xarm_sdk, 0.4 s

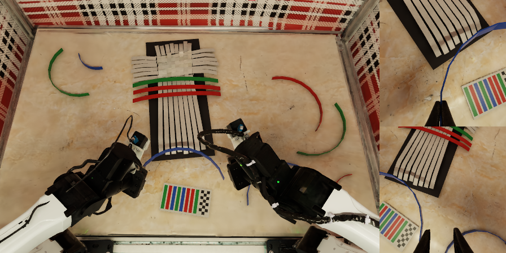R 220 -113 163, 57 27 -78, 44 -90 1, 31. L 206 132 96, 44 -34 -83, -49 -87 9, 1. Camera -2 8 859, 40 -1 -92, -1 -100 1
right.set_servo_cartesian([220.2, -113.1, 162.8, 179.5, -39.0, 26.6])
right.set_gripper_position(272)
left.set_servo_cartesian([206.0, 131.7, 95.8, 173.5, -33.4, -26.0])
left.set_gripper_position(8)

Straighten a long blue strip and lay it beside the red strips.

right.set_servo_cartesian([220.1, -113.2, 162.7, 179.4, -38.9, 26.6])
right.set_gripper_position(274)
left.set_servo_cartesian([220.7, 112.0, 120.0, 173.0, -38.9, -21.5])
left.set_gripper_position(0)
